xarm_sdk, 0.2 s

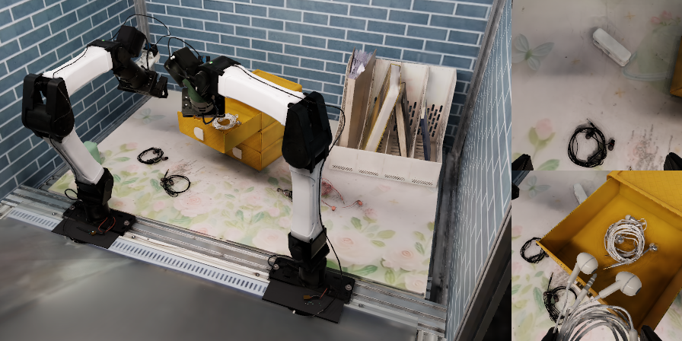R 200 58 293, 66 32 -67, 40 -92 -4, 54. L 326 303 237, 64 0 -77, -1 -100 -1, 89. Camera -777 -466 919, 75 29 -60, 36 -93 0
right.set_servo_cartesian([200.4, 58.4, 292.7, -176.3, -47.5, 20.9])
right.set_gripper_position(515)
left.set_servo_cartesian([325.7, 302.8, 236.8, -179.6, -39.6, -0.9])
left.set_gripper_position(838)

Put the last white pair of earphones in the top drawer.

right.set_servo_cartesian([238.7, 72.3, 284.7, -179.9, -43.5, 24.0])
right.set_gripper_position(127)
left.set_servo_cartesian([325.7, 302.6, 236.8, -179.6, -39.6, -0.9])
left.set_gripper_position(850)
